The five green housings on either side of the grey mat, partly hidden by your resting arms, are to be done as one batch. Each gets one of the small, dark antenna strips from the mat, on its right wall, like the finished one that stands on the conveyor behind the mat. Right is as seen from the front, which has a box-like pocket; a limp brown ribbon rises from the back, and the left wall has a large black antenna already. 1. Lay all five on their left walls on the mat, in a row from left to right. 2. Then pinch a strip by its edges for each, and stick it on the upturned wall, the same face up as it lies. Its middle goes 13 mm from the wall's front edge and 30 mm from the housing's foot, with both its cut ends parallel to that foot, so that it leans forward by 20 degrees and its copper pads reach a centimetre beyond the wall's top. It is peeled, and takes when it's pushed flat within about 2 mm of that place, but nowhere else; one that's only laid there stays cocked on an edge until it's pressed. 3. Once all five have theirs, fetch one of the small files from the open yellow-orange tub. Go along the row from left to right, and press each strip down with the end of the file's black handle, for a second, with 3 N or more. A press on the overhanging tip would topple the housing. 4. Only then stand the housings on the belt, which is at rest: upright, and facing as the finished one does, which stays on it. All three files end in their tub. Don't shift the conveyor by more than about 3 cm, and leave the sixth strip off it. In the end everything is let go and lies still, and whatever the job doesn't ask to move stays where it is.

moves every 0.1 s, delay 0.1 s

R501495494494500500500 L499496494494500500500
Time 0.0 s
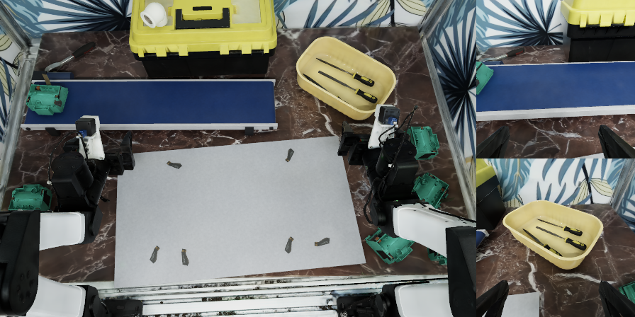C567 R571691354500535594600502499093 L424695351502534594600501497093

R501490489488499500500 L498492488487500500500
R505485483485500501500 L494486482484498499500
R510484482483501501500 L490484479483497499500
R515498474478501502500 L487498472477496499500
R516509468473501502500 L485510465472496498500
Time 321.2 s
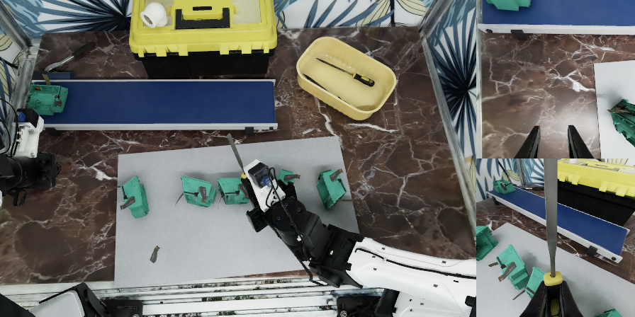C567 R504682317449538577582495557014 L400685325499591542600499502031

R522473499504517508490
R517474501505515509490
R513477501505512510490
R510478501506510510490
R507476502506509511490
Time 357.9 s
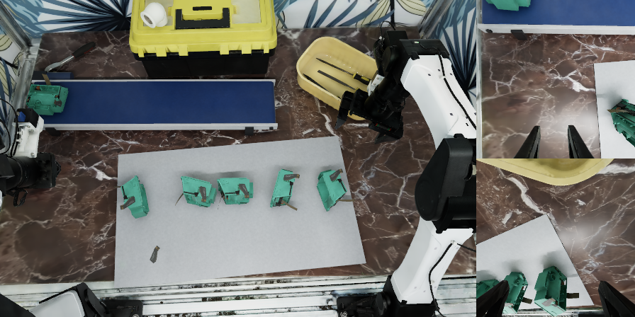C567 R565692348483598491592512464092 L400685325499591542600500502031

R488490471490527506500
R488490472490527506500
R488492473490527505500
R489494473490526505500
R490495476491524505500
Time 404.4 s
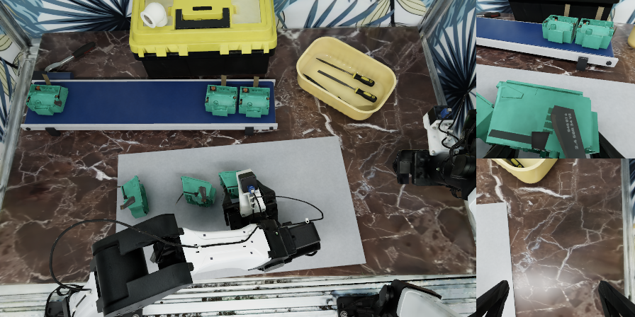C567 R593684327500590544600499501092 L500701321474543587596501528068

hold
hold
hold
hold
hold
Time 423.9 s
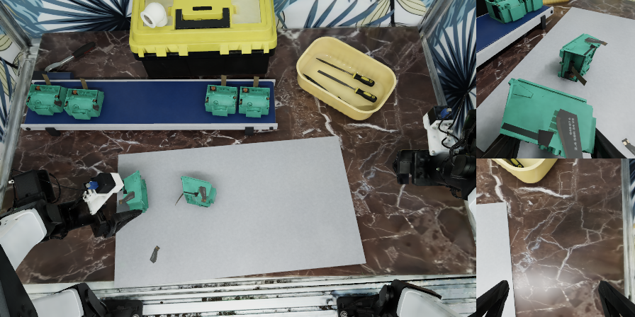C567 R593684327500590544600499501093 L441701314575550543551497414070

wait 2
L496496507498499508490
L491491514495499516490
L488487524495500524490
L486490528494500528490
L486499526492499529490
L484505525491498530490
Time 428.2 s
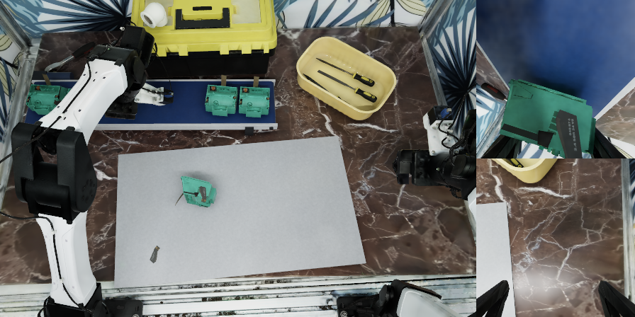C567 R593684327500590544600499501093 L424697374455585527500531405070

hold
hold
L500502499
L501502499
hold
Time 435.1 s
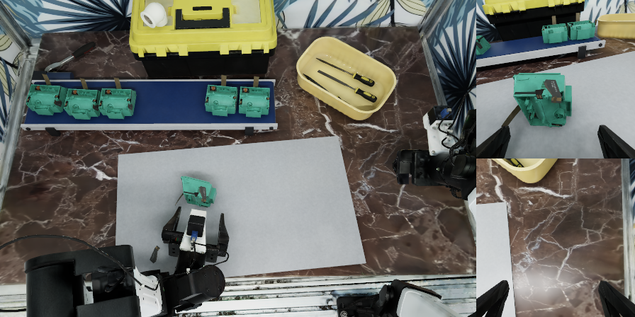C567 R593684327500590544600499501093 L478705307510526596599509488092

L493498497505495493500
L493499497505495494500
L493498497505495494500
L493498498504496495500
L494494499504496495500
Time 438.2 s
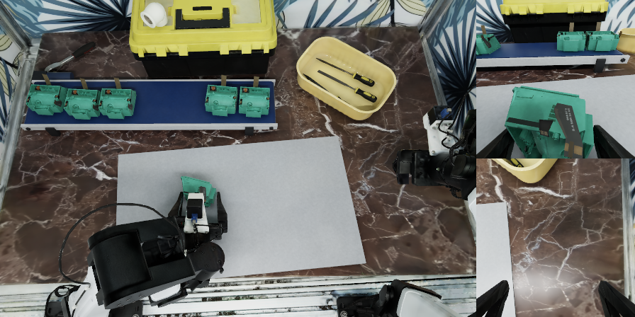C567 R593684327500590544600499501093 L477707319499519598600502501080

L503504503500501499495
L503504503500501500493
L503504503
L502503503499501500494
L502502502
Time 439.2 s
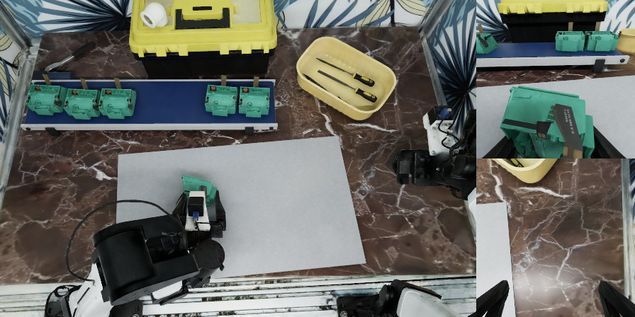C567 R593684327500590544600499501093 L478708320499519598600502501069

L500486499
L500471498
L499473498
L497481498
L495499498500498503490
L495503498500498503490
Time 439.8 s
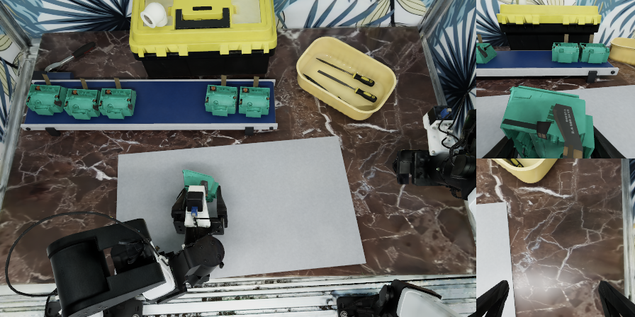C567 R593684327500590544600499501093 L479700320502519598600500498069

L496500498
L496499499
L496498499
L496498500
L496498500
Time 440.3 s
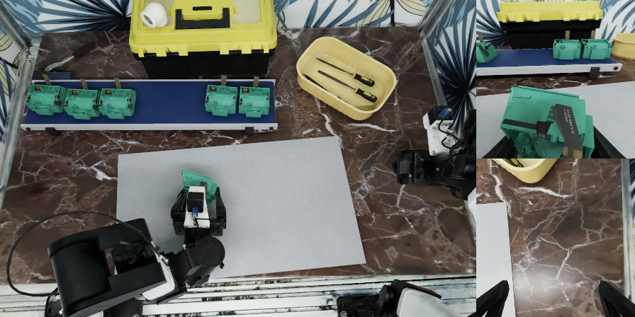C567 R593684327500590544600499501093 L478701320500520598600502499069

L498498500
hold
L501498500
L501498500
L502499500
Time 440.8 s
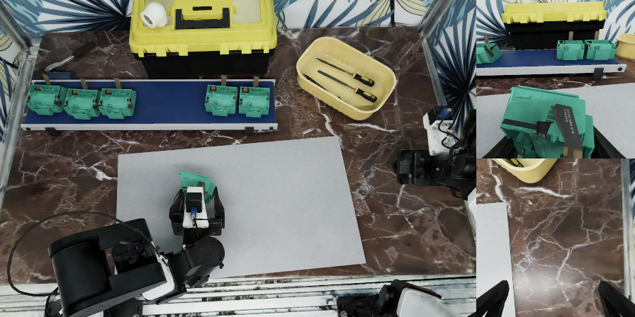C567 R593684327500590544600499501093 L477701320499519598600502501069

hold
hold
hold
hold
L501500503496506506490
L501501507492510512490
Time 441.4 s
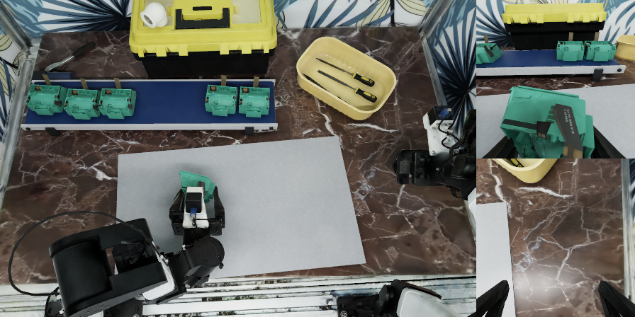C567 R593684327500590544600499501093 L477701320499519598600502501069

L498501512489515517490
L496502516487517520490
L493507517485519524490
L492511517483520526490
L492511517482521526490
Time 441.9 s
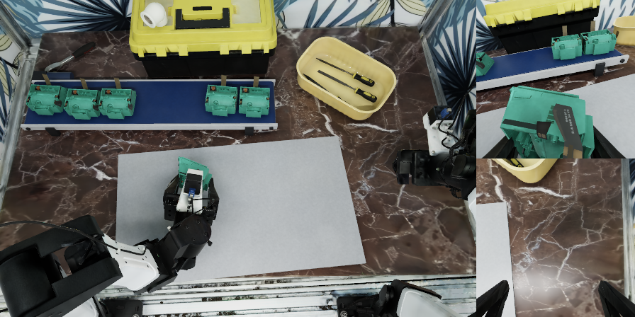C567 R593684327500590544600499501093 L474699326507530595598516488069

L493509518481522525490
L495506519481523524490
L494505518481523523490
L493505517481524523490
L492505516481524523490
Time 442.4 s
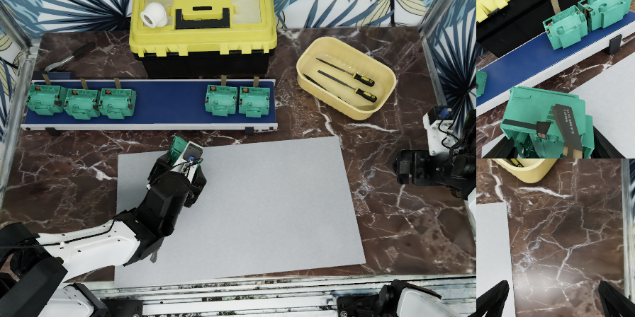C567 R593684327500590544600499501093 L467699337511552585587536466069

L492503516482523522490
L492501515483523521490
L491503514482522521490
L489506512481521521490
L488505512481520520490
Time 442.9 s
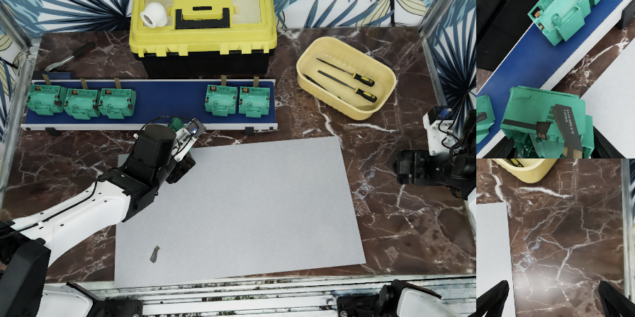C567 R593684327500590544600499501093 L462698347512569571567547443069

L487504511482520519490
L486503511482519519490
L485502511482519519490
L484501511481519519490
L483500510481518519490
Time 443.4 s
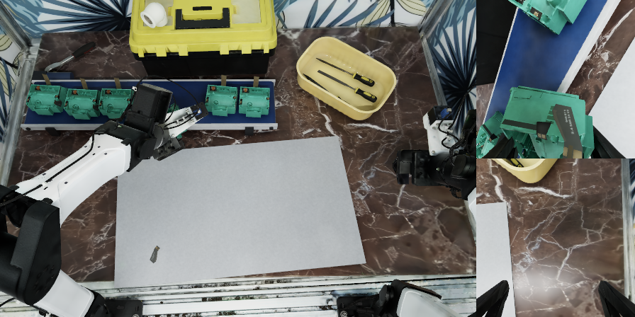C567 R593684327500590544600499501093 L457697357505583555542548423069

L482500509481518519490
L482501508481517519490
L481500509481517519490
L480500510481516518490
L483500502485511513490
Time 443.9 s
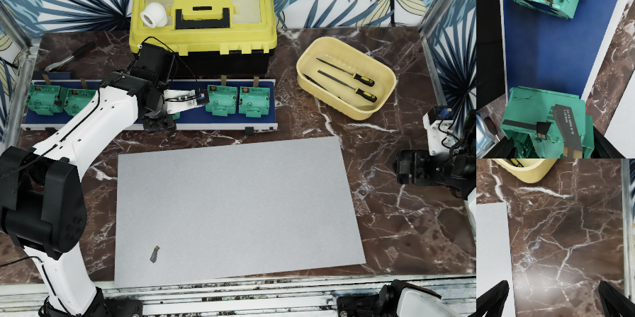C567 R593684327500590544600499501093 L453696368496591541516541410069

L484501499487509511490
L486501497488508510490
L488499504489508509490
L488499504491506508490
L488503498491505506490
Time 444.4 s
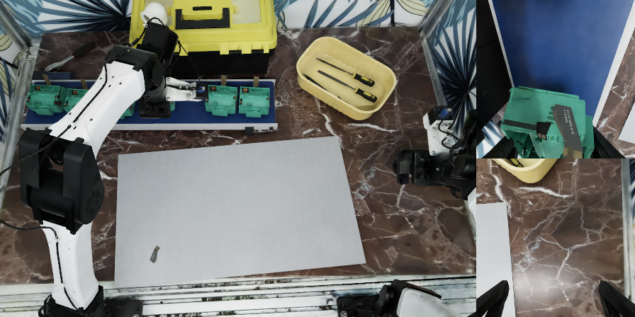C567 R593684327500590544600499501093 L451695374488593533501534406069

L489506494491503505490
L490507494492503504490
L491508496493502504490
L491507497493502504490
L491505498494502503490
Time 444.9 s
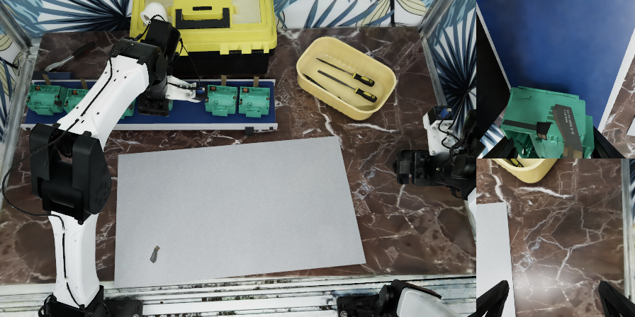C567 R593684327500590544600499501093 L449698376483594529495529404069

L492503496494501502490
L492501494495501501490
L493499494496500500490
L493499493496500500490
L493499493496500500490
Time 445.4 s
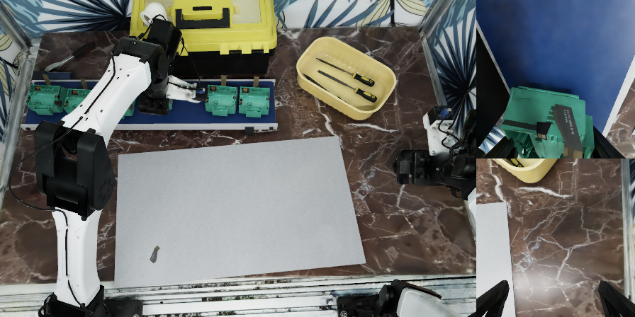C567 R593684327500590544600499501093 L449699377482594529493528404069

L493499493495500500490
L494499494496499500490
L497499495
L501501497
L502501498
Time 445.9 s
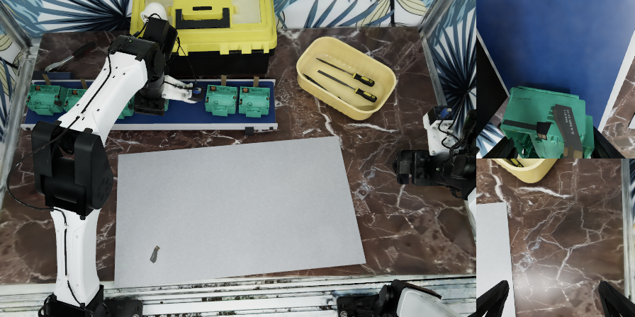C567 R593684327500590544600499501093 L446698376481595526494525404069

L502501499
L503501500
L503501501
L502500501
hold
L501503502
L501506503501500499490
L501506503
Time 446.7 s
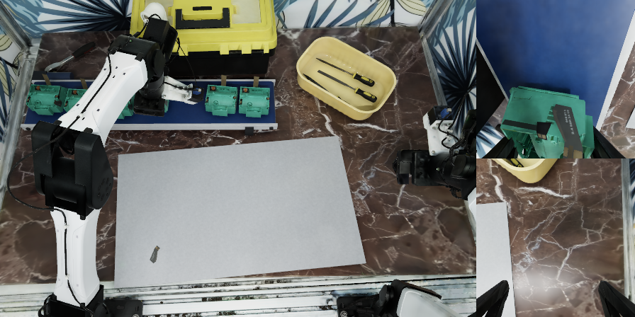C567 R593684327500590544600499501093 L446699375481595525494524403069

L500508501
L500510500
L499511498
L499510498
L499507499500500500525
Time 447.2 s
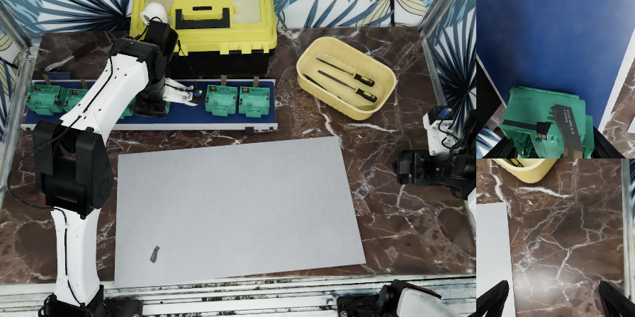C567 R593684327500590544600499501093 L447701375482595525494524403069

L500504500500500500525
L500502500501500500518
L499502500
L499503500
L499503499
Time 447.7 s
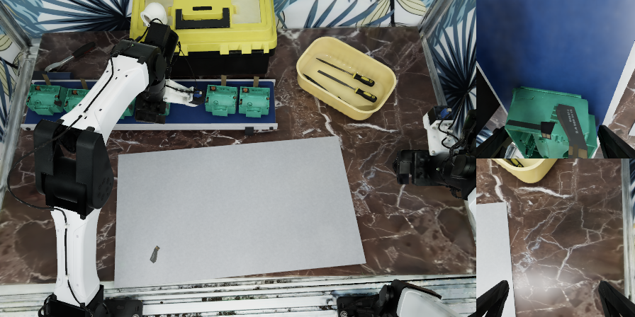C567 R593684327500590544600499501093 L447702376482595526494525403092

L499502498
hold
hold
L500498500
L500497500
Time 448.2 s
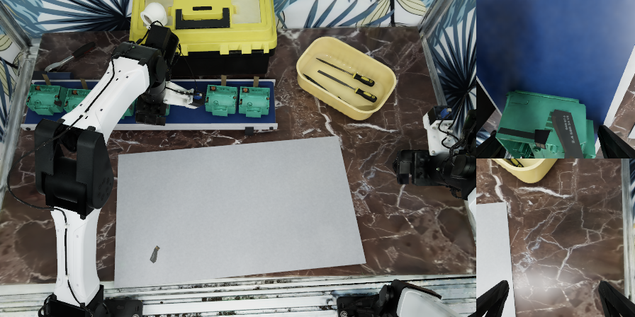C567 R593684327500590544600499501093 L447703375482595525494524403092

L499497500
L500497500
L500497500
L500497500
L500497500
L500497500
L500497500
L500497500
L500497500
L500497500
L500498500
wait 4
L500495496498500500500
L500489492497500501500
L502479492498499500500
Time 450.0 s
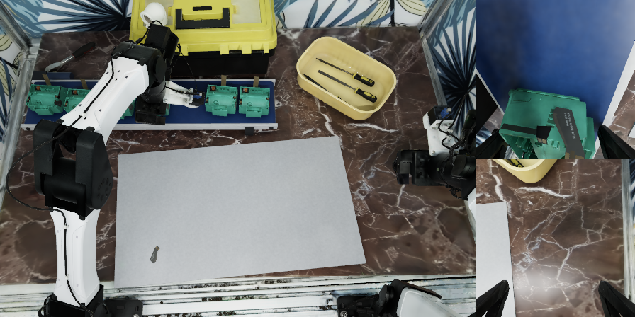C567 R593684327500590544600499501093 L447702375482595525494524403092

L503469493
L504461488502499499500
L506458481504499499500
L505466467
L504477458
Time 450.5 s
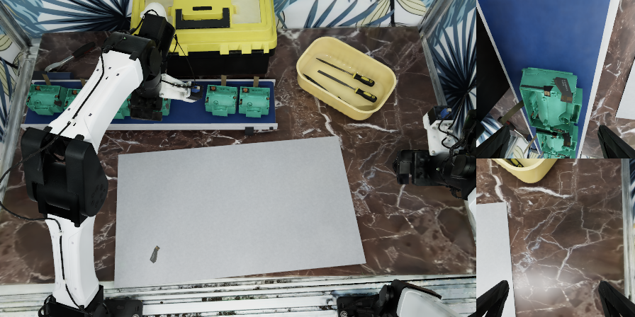C567 R593684327500590544600499501093 L447690371483595527495527404092

L502490463
L500497465
L500501464
L499503464498499501500
L502499465
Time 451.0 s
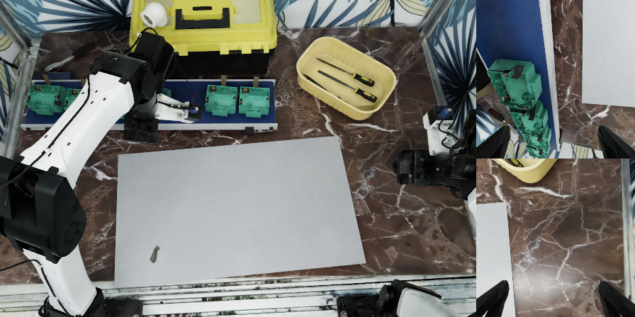C567 R593684327500590544600499501093 L447685351482595524495524403092

L502499468
L501502468
L501501480
L501501485
L502502487
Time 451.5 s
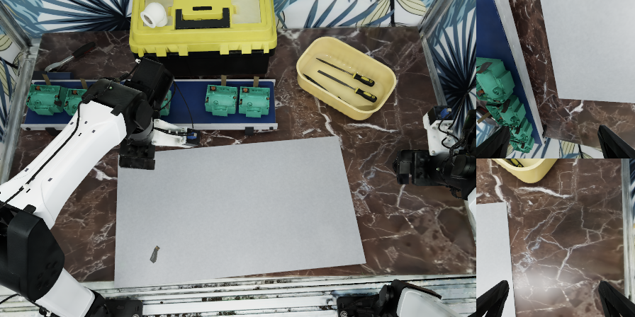C567 R593684327500590544600499501093 L447684340482595525495524403092

L502503485500500501500
L502502487
L501501490
L501502491
L501503492
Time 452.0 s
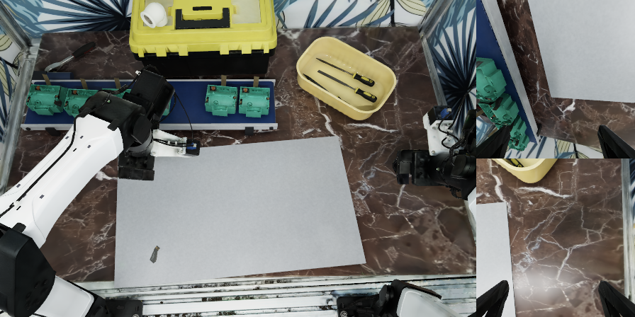C567 R593684327500590544600499501093 L448684334482595525495525403092

L501503492
L501503492
L501502494
L502502497
L502502500
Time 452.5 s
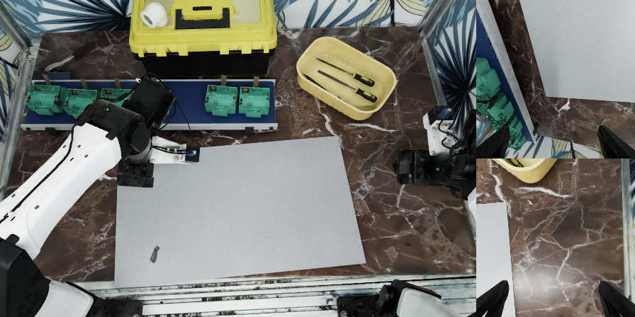C567 R593684327500590544600499501093 L448684331482595526495525403092

L501503501
L501503501
L501503501
L501503500
L501503500
L501503500
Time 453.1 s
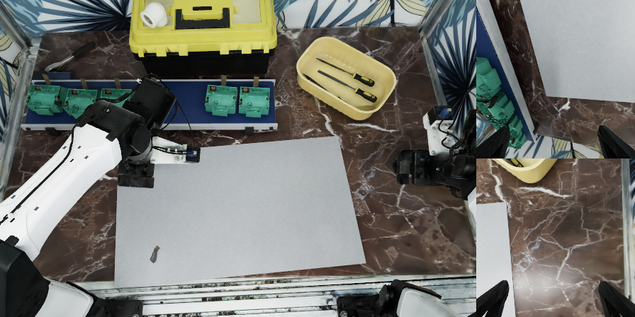C567 R593684327500590544600499501093 L448684331482595526495526403092

L500503500
L500503500
L500503500
L500503500
hold
hold
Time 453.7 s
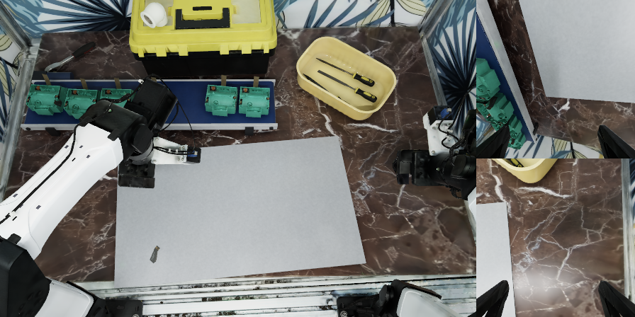C567 R593684327500590544600499501093 L448684331482595525495525403092

hold
hold
hold
hold
hold
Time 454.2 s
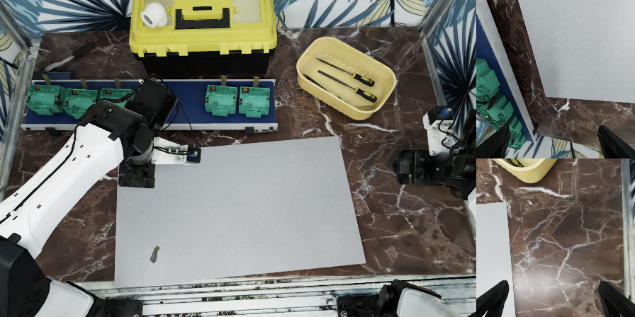C567 R593684327500590544600499501093 L448685331482595525495525403092

hold
hold
hold
hold
hold
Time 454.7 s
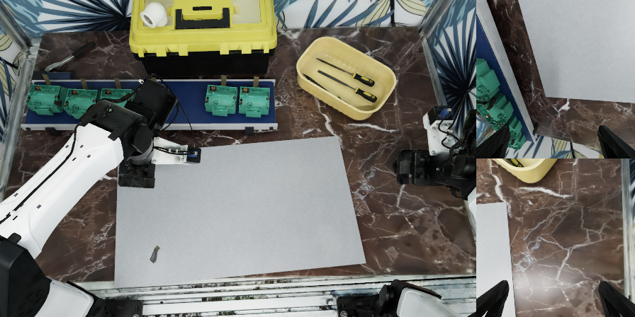C567 R593684327500590544600499501093 L448685331482595525495525403092

hold
hold
hold
hold
hold
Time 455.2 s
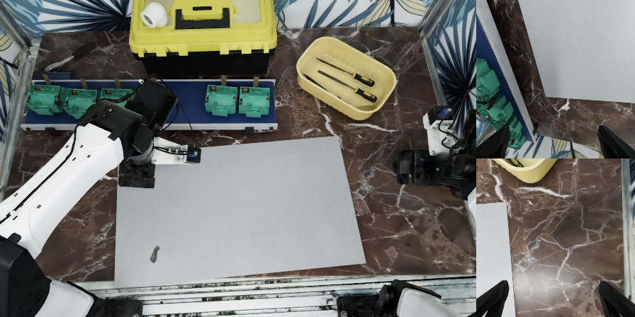C567 R593684327500590544600499501093 L448685331482595525495525403092

done
